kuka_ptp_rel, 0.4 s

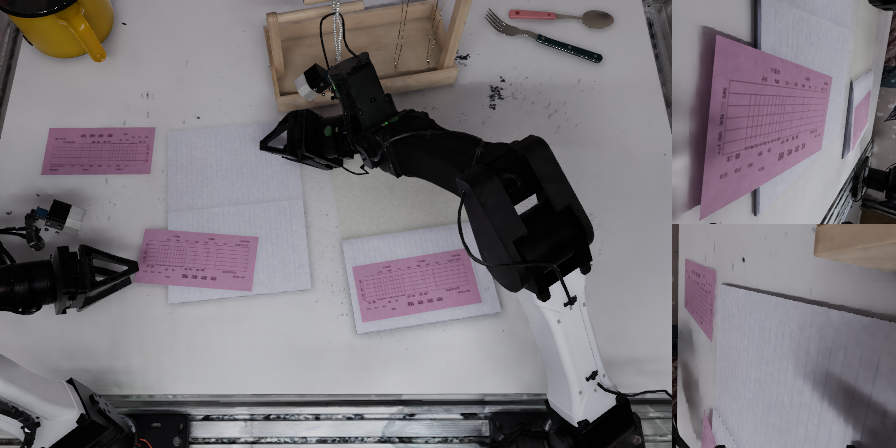R joints 32 137 93 0 -40 45, 427 93 34, 11 84 -53, 15 -54 -83, 49. L joints 39 105 46 -64 56 43, 221 303 51, 26 -83 -49, 9 -48 87, 50. Camera -4 -1 852, 35 1 -94, 0 -100 -1

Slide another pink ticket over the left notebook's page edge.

R: PTP_REL {A1 0.02, A2 0.10, A3 0.12, A4 0.02, A5 0.01, A6 0.03}
R: GRIP(49.9)
L: PTP_REL {A1 0.03, A2 -0.01, A3 0.25, A4 -0.22, A5 -0.03, A6 0.12}
L: GRIP(49.9)
